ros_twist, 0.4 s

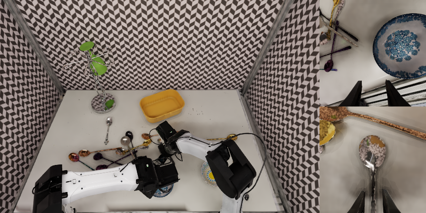R 324 -79 18, 29 13 -95, 45 -89 1, 27. L 145 24 112, 28 13 -95, -56 -78 -28, 38. Camera -88 -41 889, 62 0 -78, 0 -100 0

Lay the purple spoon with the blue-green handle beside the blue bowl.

right_twist: {linear: {x: -0.023, y: 0.084, z: 0.079}, angular: {x: 0.01, y: -0.01, z: 0.00}}
right_gripper: {position: 0.028}
left_twist: {linear: {x: 0.052, y: 0.135, z: 0.002}, angular: {x: -0.16, y: -0.04, z: 0.52}}
left_gripper: {position: 0.038}
